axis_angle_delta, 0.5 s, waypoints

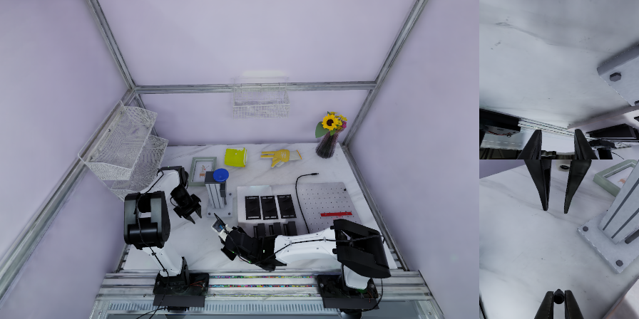R 148 154 108, 49 65 -58, 82 -57 5, 8. L 231 275 83, -29 -31 -91, 71 -70 2, 30. Camera -117 64 879, 65 3 -76, 2 -100 -3

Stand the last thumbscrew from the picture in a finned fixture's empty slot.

right position: 2.7 -6.5 -1.6; rotation: -0.75 0.36 0.55 19.3; gripper: 0.0
left position: -0.3 0.4 -0.3; rotation: 0.23 0.92 -0.32 2.1
